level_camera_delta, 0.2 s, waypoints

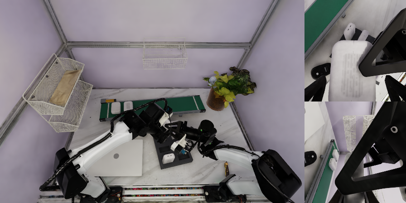R 83 659 376, -96 2 28, -1 -100 2, 27. L 50 659 370, 42 82 38, 66 0 -75, 92. Camera 887, 1 77 64, 100 -1 0

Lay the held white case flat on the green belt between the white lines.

R500500499500500500485 L500498501500500499501
